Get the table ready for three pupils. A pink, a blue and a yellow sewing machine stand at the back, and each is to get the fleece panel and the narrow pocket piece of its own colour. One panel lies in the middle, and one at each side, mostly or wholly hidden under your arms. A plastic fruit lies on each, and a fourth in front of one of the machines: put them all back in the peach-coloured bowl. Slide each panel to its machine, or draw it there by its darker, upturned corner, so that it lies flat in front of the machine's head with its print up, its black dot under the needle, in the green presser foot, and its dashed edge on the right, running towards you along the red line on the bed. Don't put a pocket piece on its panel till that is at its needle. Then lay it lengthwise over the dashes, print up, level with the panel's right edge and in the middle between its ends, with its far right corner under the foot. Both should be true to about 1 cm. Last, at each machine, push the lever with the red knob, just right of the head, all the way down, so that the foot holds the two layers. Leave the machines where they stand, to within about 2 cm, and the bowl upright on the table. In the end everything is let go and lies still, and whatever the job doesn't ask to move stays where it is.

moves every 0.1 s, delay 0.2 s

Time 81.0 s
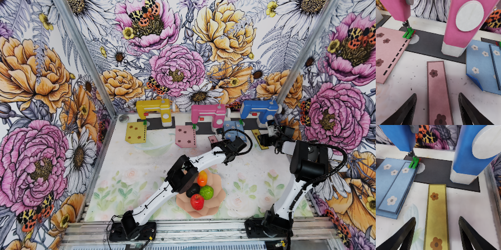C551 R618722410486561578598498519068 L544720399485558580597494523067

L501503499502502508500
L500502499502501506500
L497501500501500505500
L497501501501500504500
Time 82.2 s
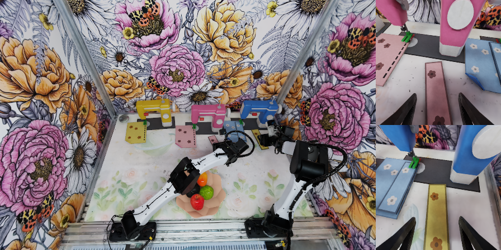C551 R618722410486561578598498519068 L545721399482555581598501521067

hold
R500509501 L501508501
R499518502 L501517502
R499527503 L500527503
R499532505 L499534503
R500526506 L498535503
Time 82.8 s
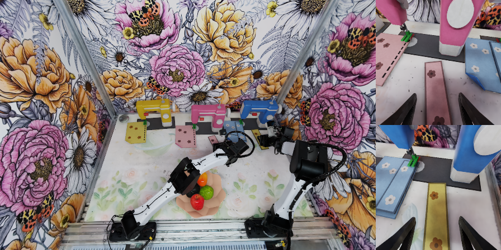C551 R618726410486562577598499519068 L546723399482555582598500521067

R500519508 L498531504
R500507509504500499500 L498520504
R499504506 L498511504
R497504503 L498506503
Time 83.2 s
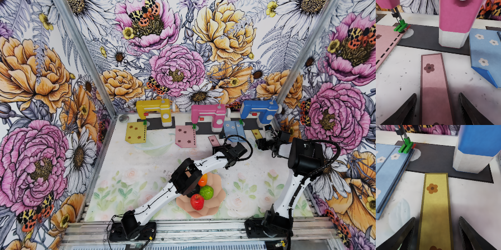C551 R618733410486562577598498519068 L546731399482555581598501521067

R497505502 L497506503
R497505502 L497507503
R497505502 L497507502
R497505501499500500495 L497507501499500500495
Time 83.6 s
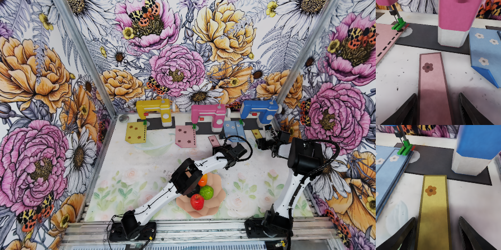C551 R619733411487561578598498519068 L546731400482555582598500521067

R497505500499500500495 L498506500499500500495
R498505499498500500490 L498506500498500500490
R500505498498500500490 L499506499497501500490
R501505497498500500490 L500506499497501500490
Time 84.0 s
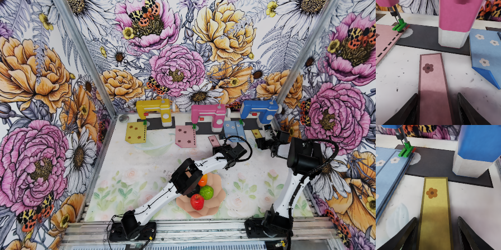C551 R618733412486560579598497519061 L546731400482553583598501521060

R502505497498501500490 L500506498497501500490
R503505497498501500490 L500506498498501500490
R503505497498501500490 L500506498498501500490
R502495497498501500495 L500497498498501500495
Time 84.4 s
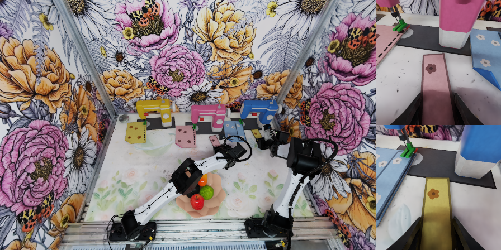C551 R617733412485560579598498520049 L546732400481553582598501521050

R501486497498500500495 L500487497497501500495
R500474494498500500495 L498475496497501500495
R500462491498500500505 L495463494498501500505
R498454490 L494455492
